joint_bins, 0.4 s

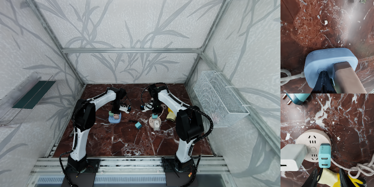R joints 22 109 89 -70 -1 -73, 332 -176 109, 0 -1 -100, 100 7 0, 38. L joints -27 128 103 -74 -3 64, 351 136 45, -15 13 -98, -99 1 15, 0. Camera -48 -58 797, 64 0 -77, 0 -100 0

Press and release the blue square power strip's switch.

128 128 130 125 128 128 106 129 128 128 127 129 128 0
